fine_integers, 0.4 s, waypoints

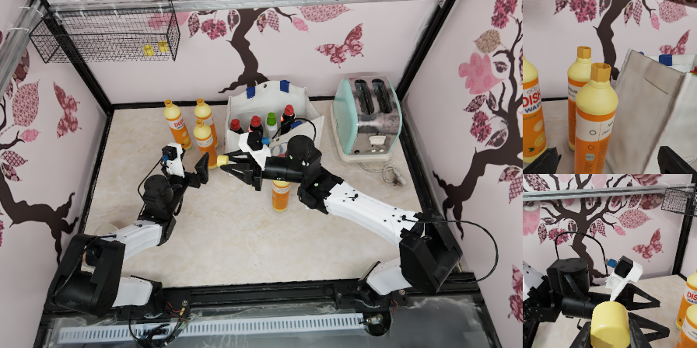R 266 67 326, 20 98 -2, 98 -20 -2, 27. L 380 180 195, 93 -36 -6, -35 -93 14, 75. Camera -136 -8 962, 50 -1 -87, -4 -100 -2
26572,6725,32648,-13766,-11015,-13299,2686,37971,18048,19521,20553,-2329,18845,7519

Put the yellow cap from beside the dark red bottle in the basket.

26572,6726,32665,-13759,-11015,-13305,0,30751,15911,24323,17974,751,12514,4956
